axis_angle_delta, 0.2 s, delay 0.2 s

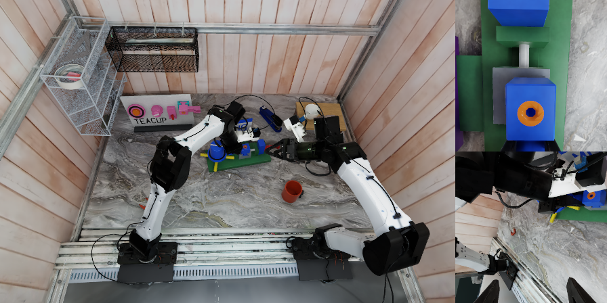R 255 -125 257, 29 81 -51, 30 -59 -75, 63. L 384 -22 75, 7 -33 -94, -98 -20 0, 22. Camera -180 50 950, 54 -3 -84, -3 -100 2

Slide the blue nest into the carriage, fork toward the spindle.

right position: 0.0 0.0 0.0; rotation: -0.70 0.10 0.71 0.1; gripper: 6.4
left position: 1.2 0.2 0.0; rotation: 0.39 -0.92 0.02 0.8; gripper: 0.0
